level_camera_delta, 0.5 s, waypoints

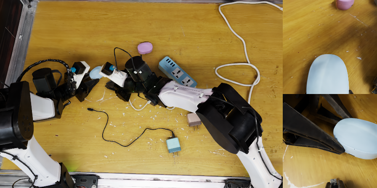R -124 777 302, -82 54 19, 30 12 95, 9. L -187 776 334, 66 42 63, 69 0 -72, 38. Camera 793, -1 95 33, 100 1 0

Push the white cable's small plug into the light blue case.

R502490501502553500494 L500500500500499500493
